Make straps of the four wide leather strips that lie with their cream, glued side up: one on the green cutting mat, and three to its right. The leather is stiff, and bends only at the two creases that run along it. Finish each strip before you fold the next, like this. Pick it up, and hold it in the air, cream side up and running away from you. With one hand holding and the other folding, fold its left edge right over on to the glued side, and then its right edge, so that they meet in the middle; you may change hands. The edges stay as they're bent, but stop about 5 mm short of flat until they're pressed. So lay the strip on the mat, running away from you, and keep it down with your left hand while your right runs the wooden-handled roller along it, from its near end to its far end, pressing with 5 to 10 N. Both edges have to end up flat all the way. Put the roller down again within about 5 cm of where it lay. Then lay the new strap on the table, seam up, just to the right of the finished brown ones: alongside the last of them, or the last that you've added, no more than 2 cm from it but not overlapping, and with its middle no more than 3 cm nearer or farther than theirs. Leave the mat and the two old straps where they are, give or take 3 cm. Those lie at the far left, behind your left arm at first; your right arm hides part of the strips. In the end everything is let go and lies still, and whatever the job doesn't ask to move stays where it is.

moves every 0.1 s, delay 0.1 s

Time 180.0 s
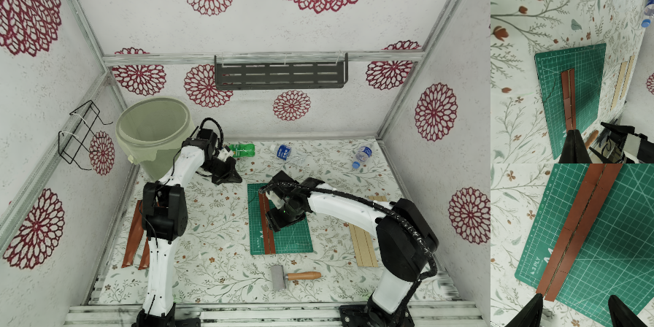C550 R527700352477597513586514549066 L495690392570572502572430500000

R493486484511480514500 L523517513500496500500
R491486484512478516500 L527519513500497500500
R497491475512475516500 L533525515500497501500
R498490472513473517500 L535531516
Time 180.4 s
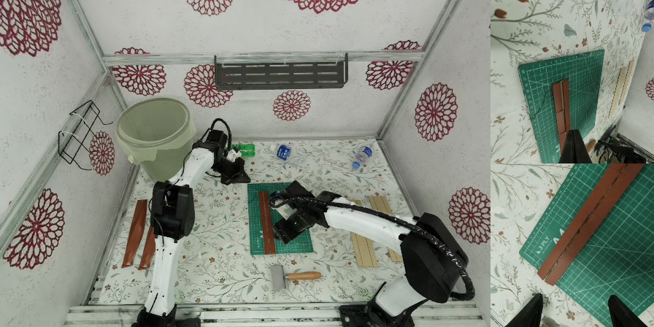C550 R530699344466593514575517564066 L503694394570571503571430501000

R496489474514473518500 L529538514499497501500
R496489475515473519500 L521541513500496501500
R496490475515472519500 L510532512500496500500
R497491474515472519500 L503523510501496500500
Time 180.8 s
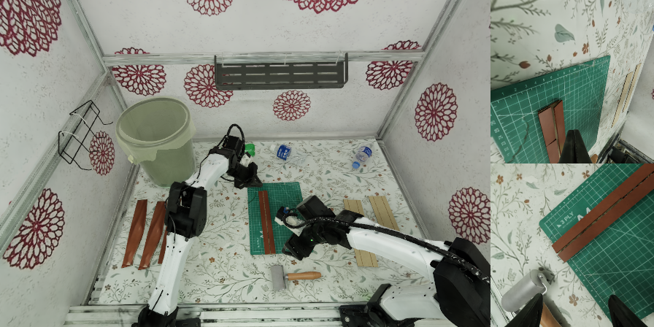C550 R534699333452587514556518581066 L514704396570571502571430502000

R496492474514472518500 L499515507500497500500
R497494472514471518500 L497512504
R497496472514471518500 L497511503
R498497470514471519500 L497512502
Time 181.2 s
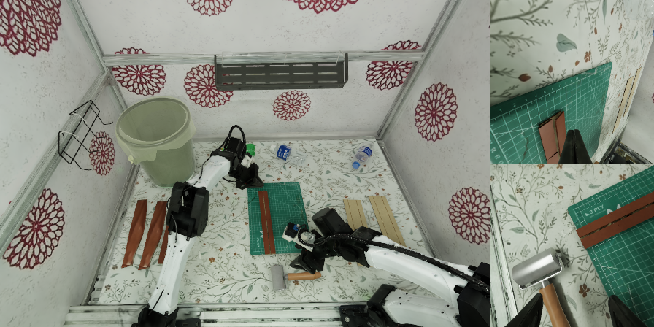C550 R537701323438578509530514594066 L515706398571571504571429502000

R498500471514471519500 L497512502
R498502472515470519500 L497511502
R494507479513474517500 L497510501
R490509485512478515500 L497507501
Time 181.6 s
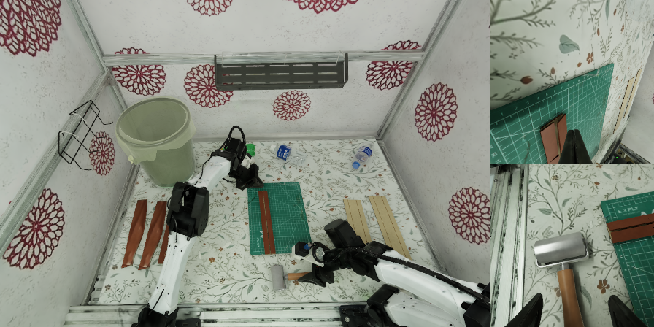C550 R540705315429571501510508599066 L515707398571571504571429502000

R488503492509484513500 L498505500
R486502498508489511500 L499503499
R485500501507493510500
R486503501505495508500
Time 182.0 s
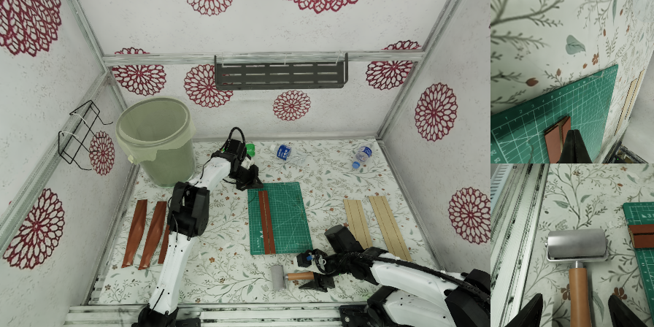C550 R539710313425566496497503600066 L515709398570571503571430504000

R489500500504495507500
R489498500503496507500 L500498500
R489499499503496507500 L500498500
R490502497502496506500
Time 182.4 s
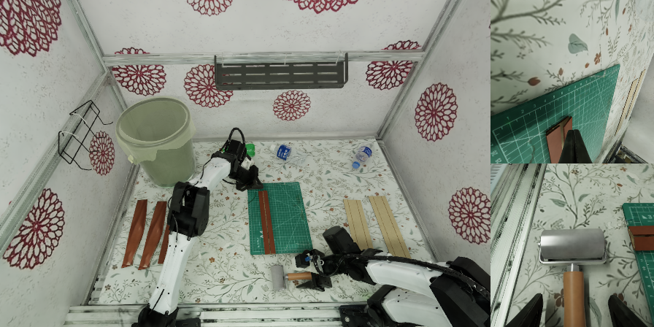C550 R538712313424565497496500600066 L515710398570571503571430504000

R490503495501496505500 L500498501
R490501497501497505500
R490499498501497505500 L500498500
R492498498501498505500 L500498500
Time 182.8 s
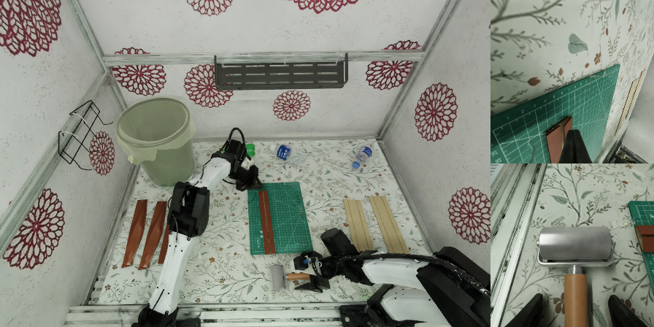C550 R537715313424565496494500600066 L515710398570571503571430504000

R493497498501498505500
R494496497501498504500
R494496497500498504500
R495496496500498503500
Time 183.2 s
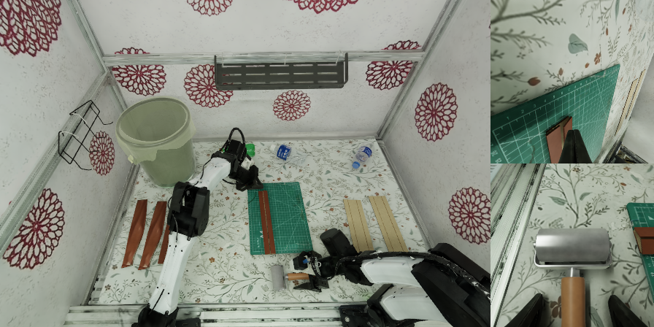C550 R536715313423564497495499600066 L515710398570571503571430504000

R495496496500498503500
R496497496499498503500
R497497497499498503500
R498498498
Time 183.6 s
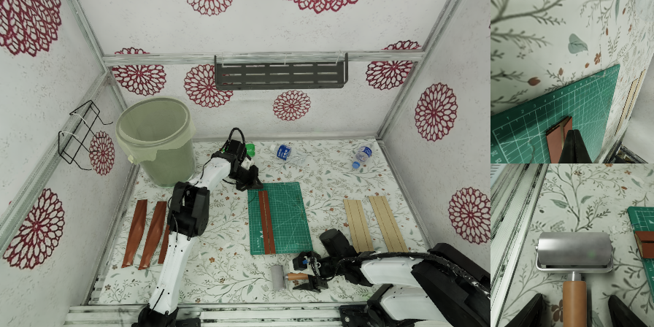C550 R535715313422563496494498600066 L515710398570571503571430504000

R499499498
hold
hold
hold
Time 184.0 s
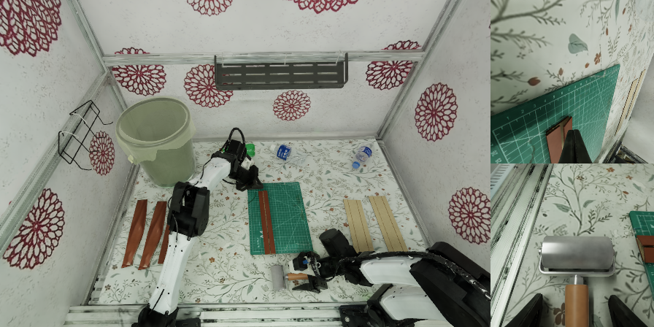C550 R535714312421561495492499600066 L515710398570571503571430504000

hold
hold
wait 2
R501500500500500499460 L499503499501499500500
R500500500500500499460 L497507497
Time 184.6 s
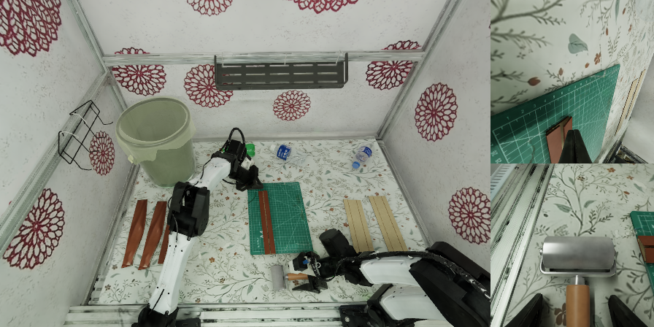C550 R535714312421561494492499600057 L515710398570571503571430504000

R501500500500500499460 L497508498
R500500500501500499473 L498501504503498500500
R500500501501501499479 L498497507504498500500
R500500501501501500479 L497500506503498500500
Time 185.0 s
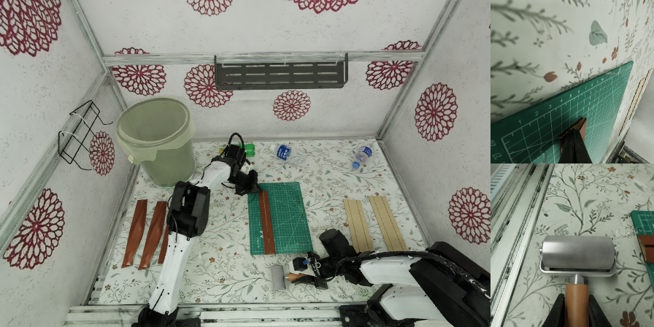C550 R535714312421561494492500600023 L514714396570572502572430505000

R501493501501501500479 L496502505
R500485501 L496505505
R500478501500504499490 L495505504
R496472503499507499490 L495504504
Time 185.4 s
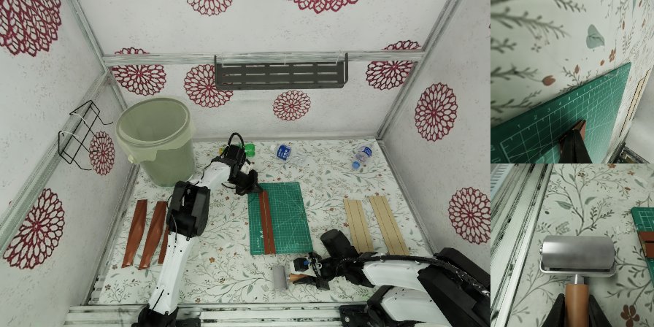C550 R536713311423563495494500600023 L514714396570571503571430504000

R492471506497514498490 L495505503
R490472507495520497490 L495505503
R491475510494525496490 L495505503
R491476513494529496490 L495504503
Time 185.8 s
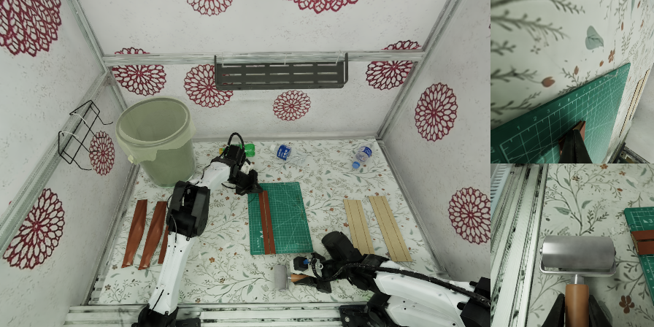C550 R536708309426568501504503600023 L514714397571571504571429503000

R489474518495531496490 L495504502
R487472521496532497490 L495504502
R485469524497533498490 L496504501
R483468525498534499490 L497504501
